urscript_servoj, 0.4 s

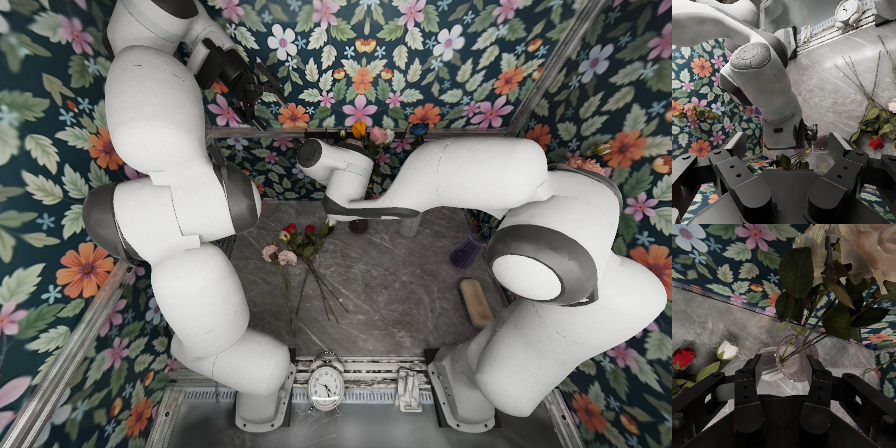R joints 46 10 -2 -110 -45 125 9, 542 52 329, 54 -28 -79, 12 -91 40, 46. L joints -19 14 40 -67 -50 50 142, 492 240 604, -31 -64 -70, 0 74 -68, 85. Camera -91 84 916, 61 0 -79, 0 -100 0
servoj([0.7984, 0.1698, -0.0348, -1.9235, -0.7778, 2.1765, 0.1597]) # right
rq_move(118) # right
servoj([-0.3257, 0.2356, 0.7028, -1.1732, -0.8804, 0.8800, 2.4701]) # left
rq_move(0) # left

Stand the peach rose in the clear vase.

servoj([0.7627, 0.5234, 0.0351, -1.5369, -0.3041, 1.9698, -0.3276]) # right
rq_move(117) # right
